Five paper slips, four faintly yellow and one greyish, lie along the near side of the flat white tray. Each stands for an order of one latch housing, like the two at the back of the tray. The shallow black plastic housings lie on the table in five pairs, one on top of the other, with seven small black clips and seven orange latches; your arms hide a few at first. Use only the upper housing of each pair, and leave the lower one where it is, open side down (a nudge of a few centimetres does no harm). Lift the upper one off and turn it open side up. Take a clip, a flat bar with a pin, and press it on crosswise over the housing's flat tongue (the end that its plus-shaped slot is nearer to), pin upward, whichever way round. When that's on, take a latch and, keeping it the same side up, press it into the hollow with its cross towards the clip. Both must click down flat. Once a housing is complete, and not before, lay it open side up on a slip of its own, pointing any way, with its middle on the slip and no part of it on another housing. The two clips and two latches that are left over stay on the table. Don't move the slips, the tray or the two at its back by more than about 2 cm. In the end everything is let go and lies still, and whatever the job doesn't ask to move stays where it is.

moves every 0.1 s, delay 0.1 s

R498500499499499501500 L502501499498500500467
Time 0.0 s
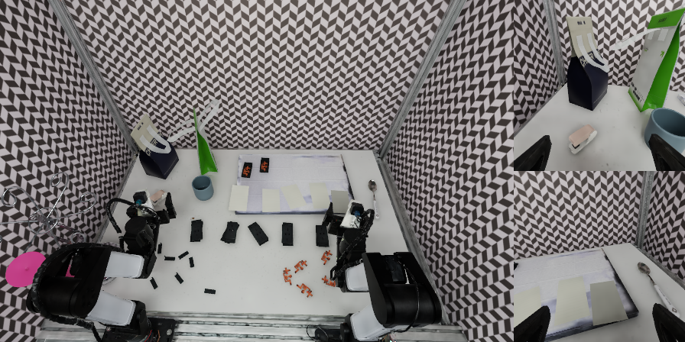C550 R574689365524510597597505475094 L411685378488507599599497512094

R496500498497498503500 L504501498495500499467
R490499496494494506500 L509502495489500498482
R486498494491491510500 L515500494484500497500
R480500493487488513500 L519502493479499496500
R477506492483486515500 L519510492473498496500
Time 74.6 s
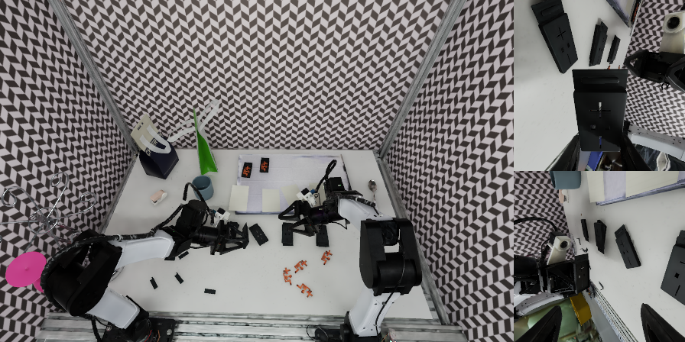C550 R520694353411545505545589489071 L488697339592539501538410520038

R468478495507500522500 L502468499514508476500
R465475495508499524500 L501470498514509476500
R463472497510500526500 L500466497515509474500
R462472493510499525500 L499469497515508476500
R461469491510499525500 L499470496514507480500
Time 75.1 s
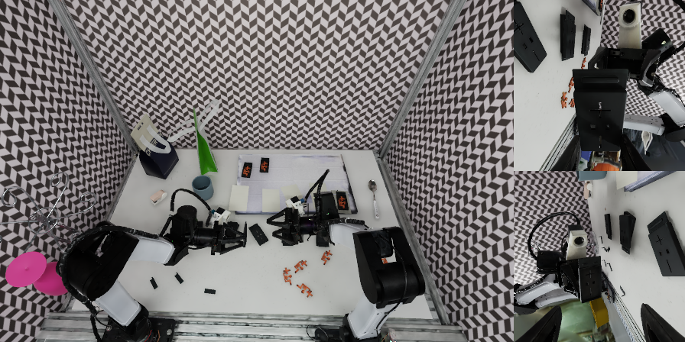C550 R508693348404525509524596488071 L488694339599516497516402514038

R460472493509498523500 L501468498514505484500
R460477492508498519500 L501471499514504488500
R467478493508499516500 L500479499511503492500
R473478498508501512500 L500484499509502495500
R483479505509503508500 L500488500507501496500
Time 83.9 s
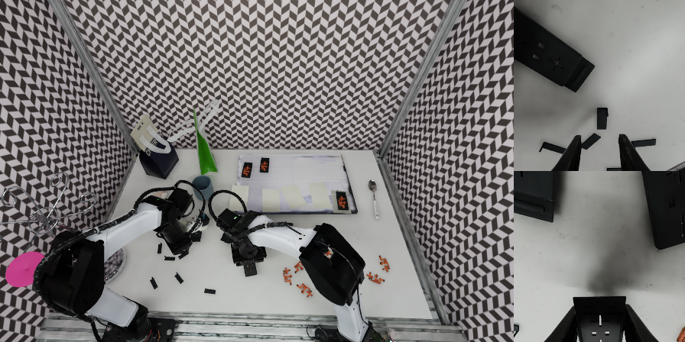C550 R490716330496600502598504518038 L435712341501600499559499419037

R510519494497501494500 L496499490
R509517494497501494500 L497498490
R510516494496501493500 L498498490
R510516494496500493500 L498498489
R510515494496500493500 L498499490
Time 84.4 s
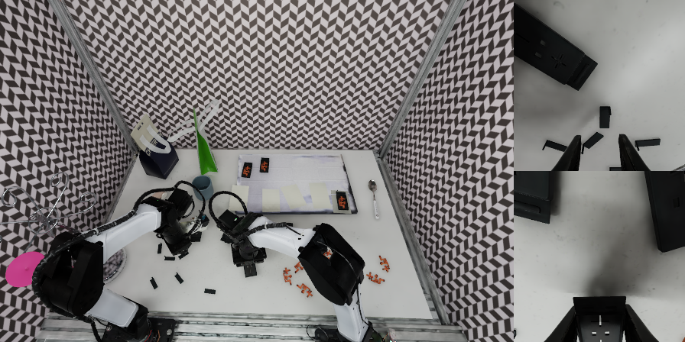C550 R490717330496600503598504518038 L434712341500600501558501419037

R510514494496500494500 L498499492
R508511495497500495500 L498500495
R507507496498500496500 L499501497
R506504496498500497500
R504502497
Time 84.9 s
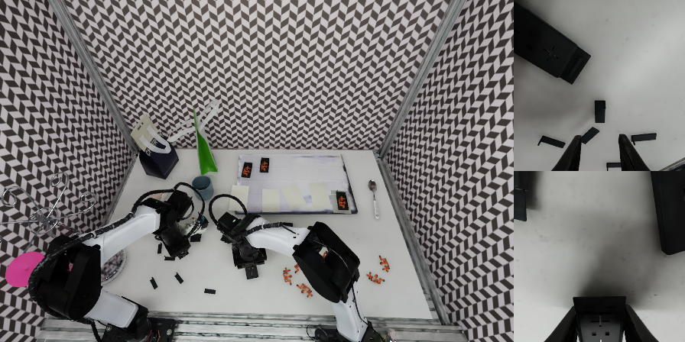C550 R492720329499600501598500518038 L433711339499600500558500418037

R503501498
R501501499
hold
hold
hold
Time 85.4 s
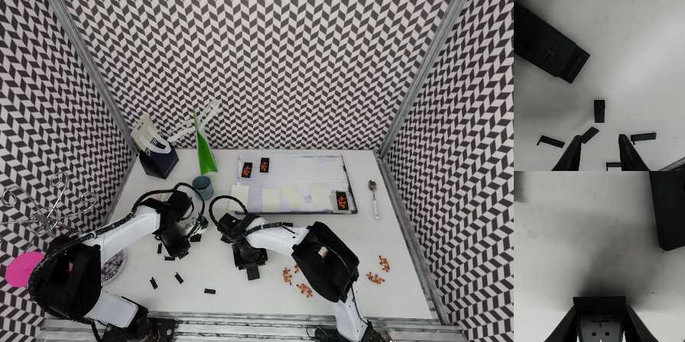C550 R493721328501600499598499518038 L433711339499600499558500418037

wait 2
L500504500
L499508500
L500514501
L500516503
L500516504
L501515505
L501514505
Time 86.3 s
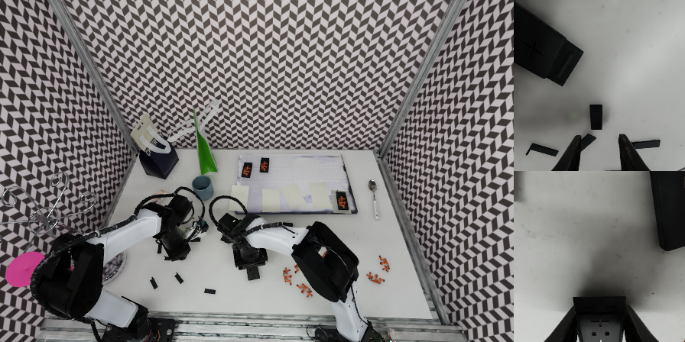C550 R493721328501600499598499518038 L433716338499600499558500418037

L501512505
L501511505
L500511505
L500510504
L500510503
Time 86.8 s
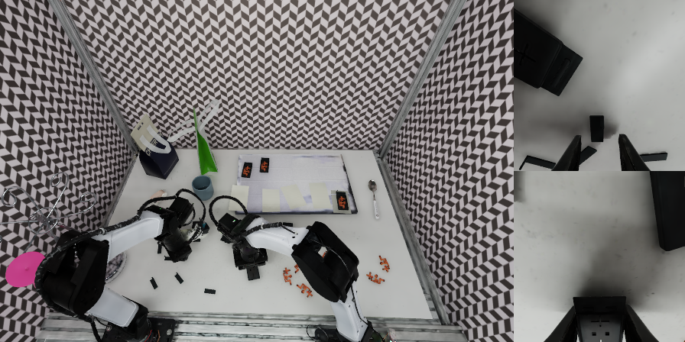C550 R493721328501600499598499518038 L433719338499600499558500418037

L500507503
L500506503
L500505503
L500504502
L499504502
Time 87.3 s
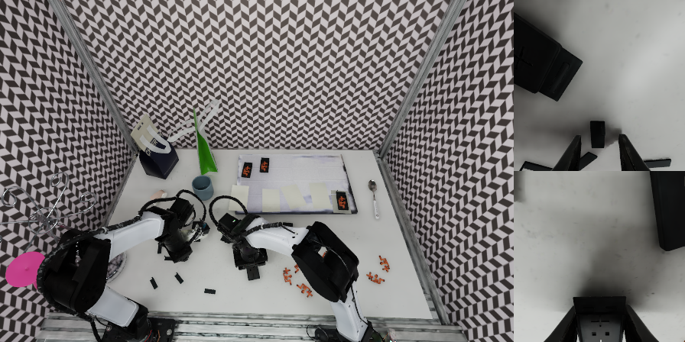C550 R493721328501600499598499518038 L433720339499600500558500418037

L499504502
L499503502
L499502501
hold
hold
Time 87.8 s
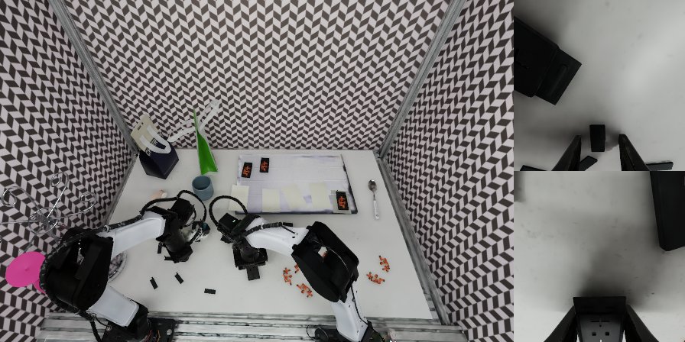C550 R493721328501600499598499518038 L433721339499600499558500418037

R500499500501500501504 L500503501
L500505501
R500499500500500500516 L500505500500500500494
R500499500500500500516 L499505500500500500494
R500499500500500500511 L499505500500500500489
L499505500500500501489
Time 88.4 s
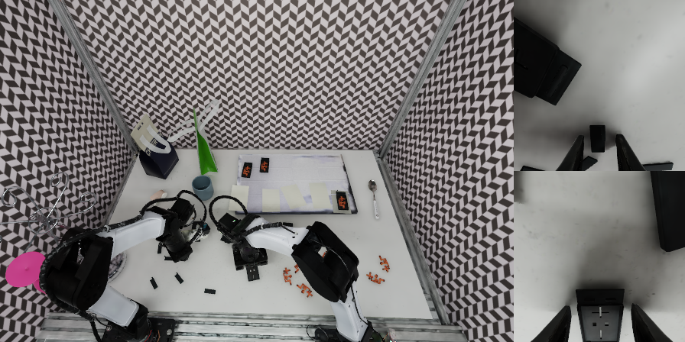C550 R492721329501600499598499518053 L433721339499600499557500418030

L499505499500500501489
L499504499499499501489
L498504499499499501490
L498504499499499501492
L498504499499499501494
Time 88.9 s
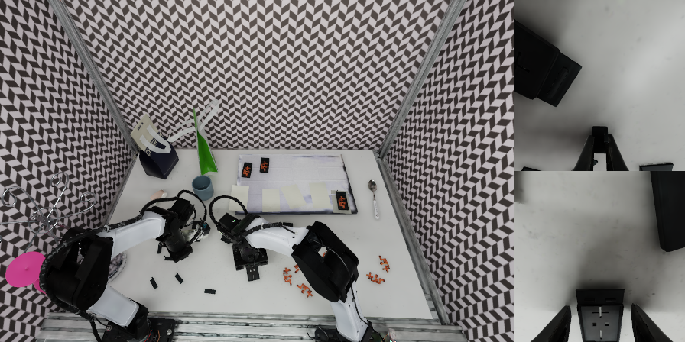C550 R492721329501600499598499518053 L434721339500600500557500418012

L498504499499499501495
L498504499499499501495
R500496500 L498500498499499501504
R500492500 L498496499
R500482500 L498484499
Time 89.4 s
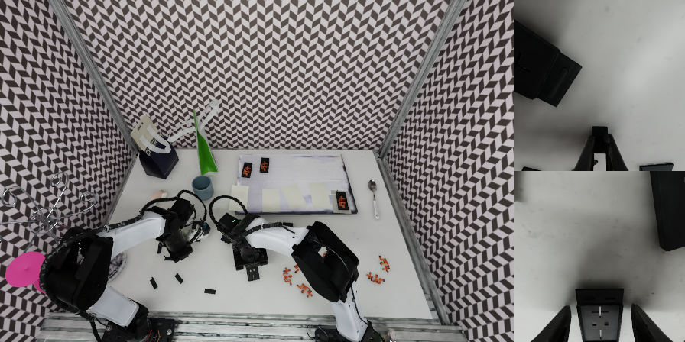C550 R493721328501600499598499518053 L434721339500600500557500418012

R500472500 L499472500
R504464500501501501500 L503461501
R508458500501503501500 L507453502502501499500
R519463500501506501500 L517460498501503499500
R527471501501509501500 L525470494500505500500
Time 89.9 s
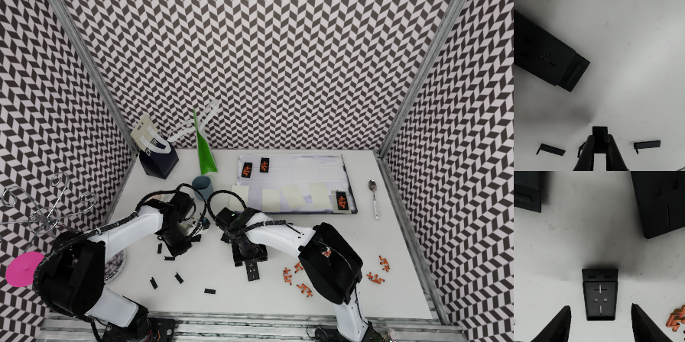C550 R493712329501600499598499517053 L435712340499600500556501417012

R538484502500513500494 L535484491499506501500
R546495502499515499494 L540492493499506501500
R543501501499514499494 L536497496499504501500
R541502501500514500500 L536499498499504500500
R539501503501515501500 L539498500500504500500
